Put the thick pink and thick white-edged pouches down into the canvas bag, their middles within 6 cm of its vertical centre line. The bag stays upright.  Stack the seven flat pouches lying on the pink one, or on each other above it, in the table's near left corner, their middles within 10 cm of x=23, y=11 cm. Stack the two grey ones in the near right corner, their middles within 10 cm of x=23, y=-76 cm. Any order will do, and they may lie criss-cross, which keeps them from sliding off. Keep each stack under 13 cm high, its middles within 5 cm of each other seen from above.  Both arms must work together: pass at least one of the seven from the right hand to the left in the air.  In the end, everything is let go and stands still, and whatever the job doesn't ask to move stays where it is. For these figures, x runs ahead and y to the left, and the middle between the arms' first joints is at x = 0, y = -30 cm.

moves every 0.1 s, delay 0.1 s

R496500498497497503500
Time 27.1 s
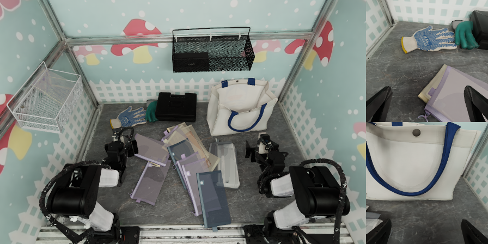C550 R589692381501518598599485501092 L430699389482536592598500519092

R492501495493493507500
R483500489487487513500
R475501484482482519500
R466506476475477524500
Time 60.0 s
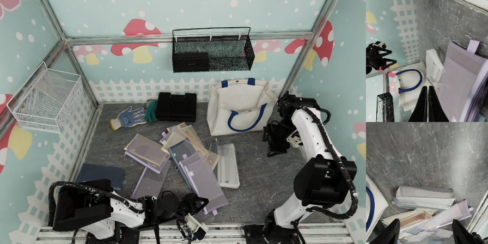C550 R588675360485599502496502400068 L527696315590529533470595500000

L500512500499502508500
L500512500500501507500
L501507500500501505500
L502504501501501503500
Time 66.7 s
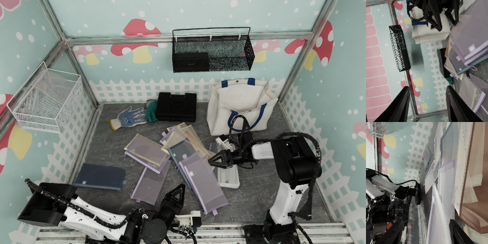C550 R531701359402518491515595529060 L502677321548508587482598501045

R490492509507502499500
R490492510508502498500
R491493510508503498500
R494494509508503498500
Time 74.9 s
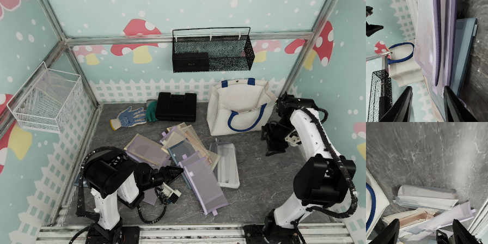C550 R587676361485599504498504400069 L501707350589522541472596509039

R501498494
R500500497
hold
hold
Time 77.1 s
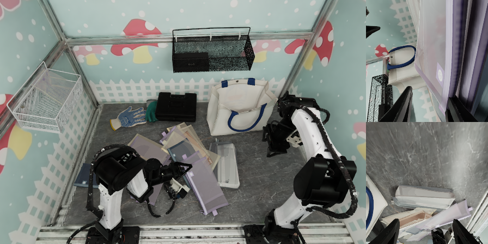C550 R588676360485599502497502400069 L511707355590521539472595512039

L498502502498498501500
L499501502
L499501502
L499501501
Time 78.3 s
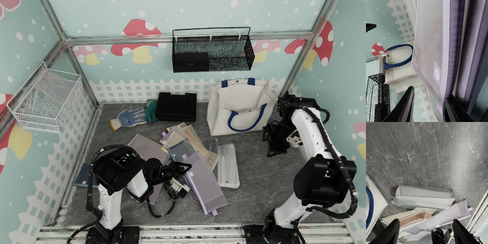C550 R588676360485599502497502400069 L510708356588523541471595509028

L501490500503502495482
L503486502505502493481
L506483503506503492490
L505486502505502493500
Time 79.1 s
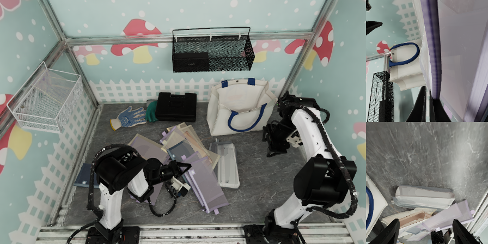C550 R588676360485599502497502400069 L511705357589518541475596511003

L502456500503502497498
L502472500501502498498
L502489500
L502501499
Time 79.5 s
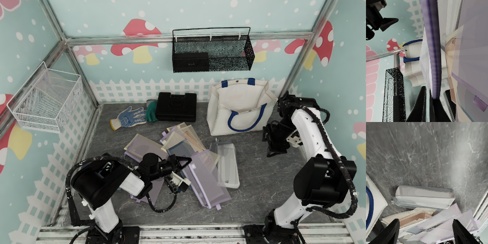C550 R588676360485599502497502400069 L511692357590513542479596515003

hold
L502497500
L502495500502502498498
L502494500502502498498
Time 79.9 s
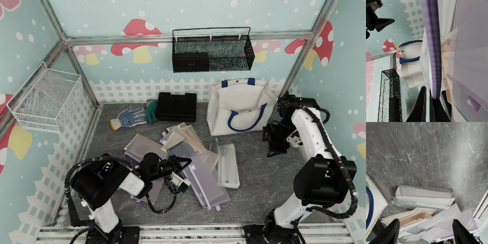C550 R588676360485599502497502400069 L511694357590516541477596513003

L502494500502502498498
L501495501
L500496501
hold
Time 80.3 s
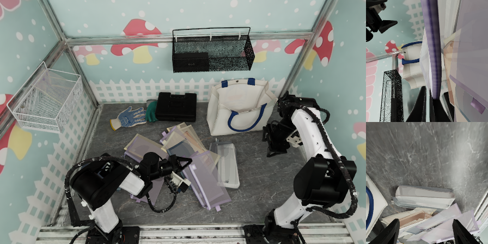C550 R588676360485599502497502400069 L512693357591515540478597514003

hold
hold
hold
hold
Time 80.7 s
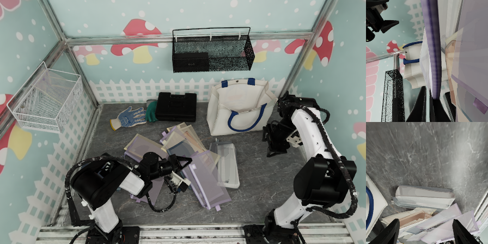C550 R588676360485599502497502400069 L512692357591514540479597515003

L493500508499492500499
L486498515498485499499
L470495526497471497499
L455492534496461496499
L440489535497453494499
L431487536497449494499
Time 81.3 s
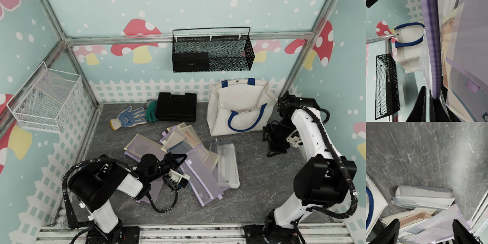C550 R588676360485599502497502400069 L504692364579514560478597506003

L421491529496446494499
L415494523496445494499
L409501512495445494499
L406507503493445495499
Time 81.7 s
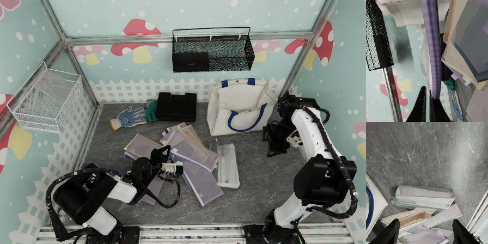C550 R588676360485599502497502400069 L484688373542512590485599494003

L404509490493444495499
L402509481493444495499
L405512469493445495499
L408516460492446496498
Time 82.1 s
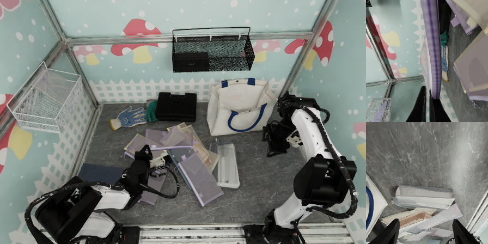C550 R588676360485599502497502400069 L459687372494515599498599485002

L418519455492450498499
L428520452491455500499
L440518454492461501499
L450512456494466501499
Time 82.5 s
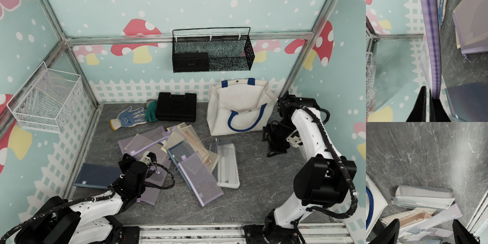C550 R588676360485599502497502400069 L437691362453523585513597481002

L457508458496470502499
L461507458496473503499
L464506458496475504499
L466505457496476504499
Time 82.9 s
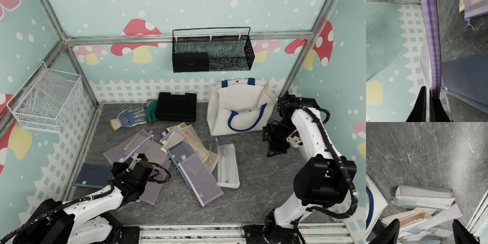C550 R588676360485599502497502400069 L426695352431531566524595481002

L467503455497477505499
L468500454498477505499
L467502447498474504499
L468504441497471503499
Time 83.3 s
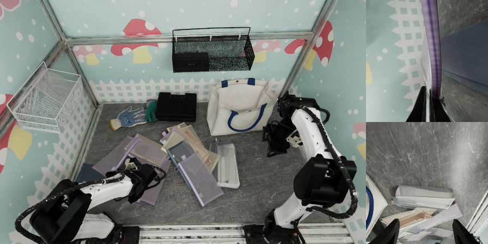C550 R588676360485599502497502400069 L420699343419533549529594484002

L470509438497470502499
L474511437497470502499
L481511453497479503499
L485511466496487504499
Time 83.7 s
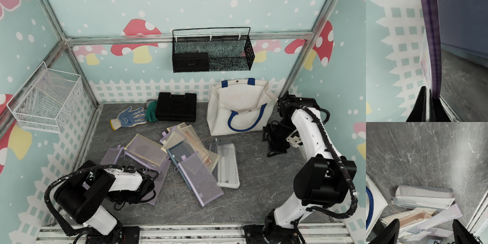C550 R588676360485599502497502400069 L413706328410537523536593492002

L489505480496494505499
L492502487497498505499
L493499491496500505499
L492497491495501506499
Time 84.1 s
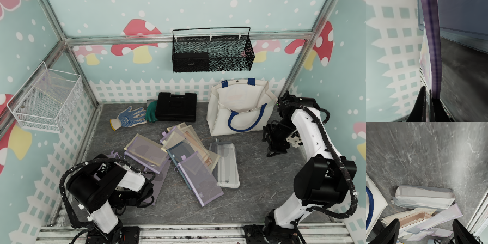C550 R588676360485599502497502400069 L412711323409538515538592497002

L492494492494502507499
L491492491493502507499
L492491491493502507514
L492491491493502507508
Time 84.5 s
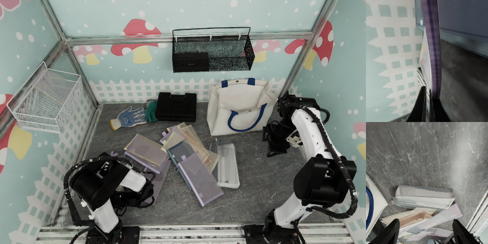C550 R588676360485599502497502400069 L412712323409538515539592499005

L491495491492502503511
L491499491491503499500
L492503493492503495511
L494505496492503493507
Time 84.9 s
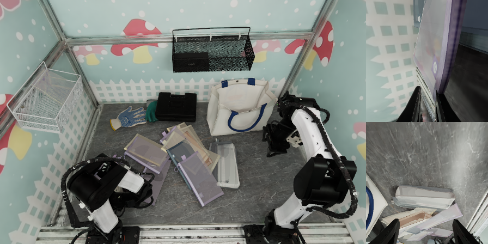C550 R588676360485599502497502400069 L411714322410541514541591498018

L494508497491504492511
L493509496491504492508
L501503495491504495500
L509497495492505499500
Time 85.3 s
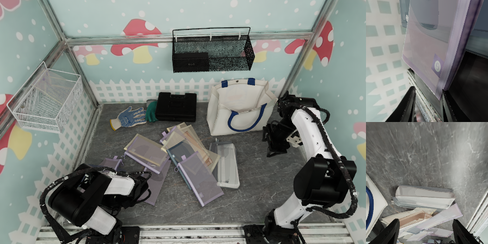C550 R588676360485599502497502400069 L410717322416552514552585497030

L518490493492504502500
L524484490493502503500
L514484487494499504500
L501486485495497505500
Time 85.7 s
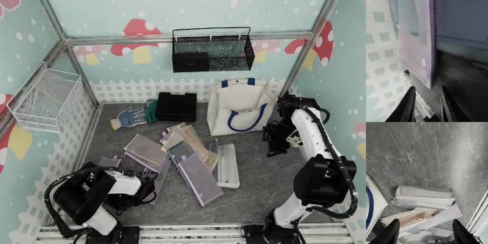C550 R588676360485599502497502400069 L419717324419556518556583492030

L491488484494497506500
L491489487494499507500
L492489490494501506500
L492489491494501506500
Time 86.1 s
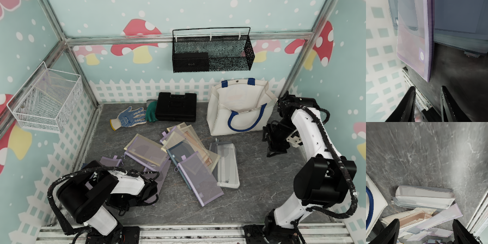C550 R588676360485599502497502400069 L420716322419556515556583494030

L492490492494501506500
L494492494496501505500
L496494497497501503500
L498497499
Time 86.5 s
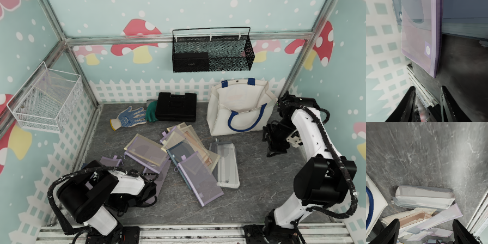C550 R588676360485599502497502400069 L418714320416553512553585490030

L499498500
hold
hold
hold
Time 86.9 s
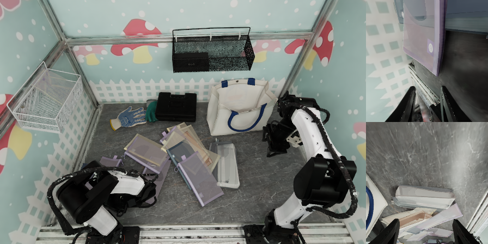C550 R588676360485599502497502400069 L417714319416553512552585490030

hold
hold
L506495512502509501500
L513489522503517501500
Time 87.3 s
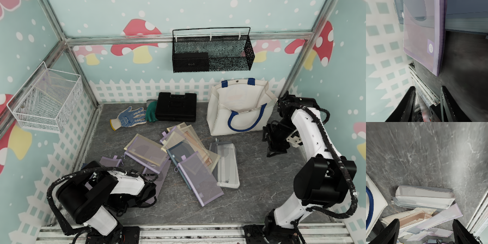C550 R588676360485599502497502400069 L418713320416553513552585489030

L528481537504530502506
L540476547505539503506
L553476551506546505507
L560479550507548505500
